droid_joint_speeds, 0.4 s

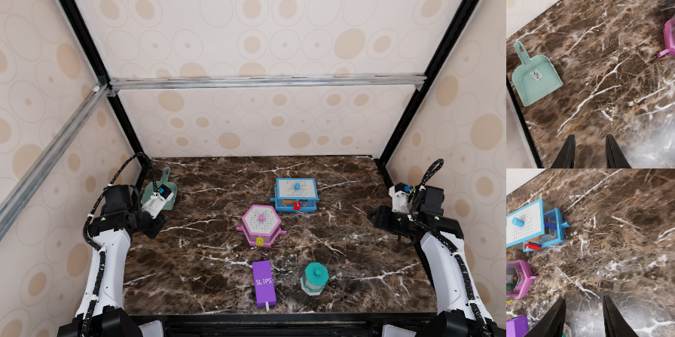R joints -17 73 64 -47 -23 5, 328 -338 198, 60 22 -77, -14 -92 -37, 36. L joints 19 72 64 -48 23 47, 321 343 198, 60 -21 -77, -52 -83 -18, 27. Camera -109 38 907, 67 2 -74, 2 -100 -1

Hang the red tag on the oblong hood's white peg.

done
